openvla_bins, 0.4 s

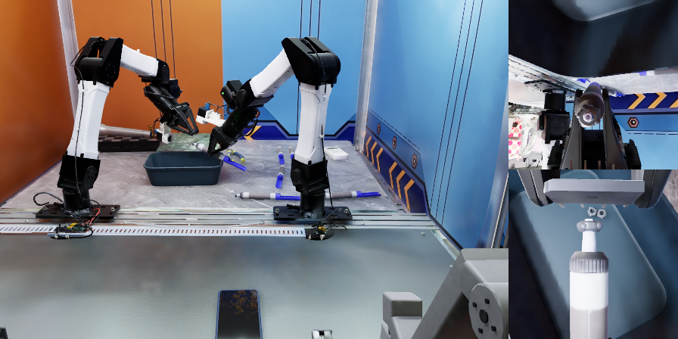R -129 -58 1291, -60 64 49, 40 -29 87, 18. L -195 -123 1302, 70 71 -10, 42 -29 86, 24. Camera 491, 0 -94 -34

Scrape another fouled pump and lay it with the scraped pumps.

128 128 129 128 128 129 0 128 128 128 128 128 128 0
